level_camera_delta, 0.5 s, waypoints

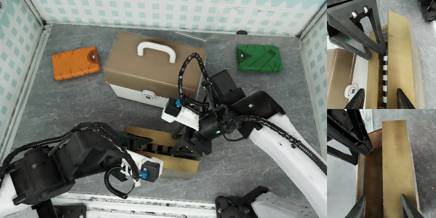R 37 583 150, -73 65 -21, 15 45 88, 43. L -41 567 131, 70 65 31, -13 53 -84, 45. Camera 807, 1 92 39, 100 -1 0

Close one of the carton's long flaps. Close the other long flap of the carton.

R496511482499501503501 L505528523499502500499
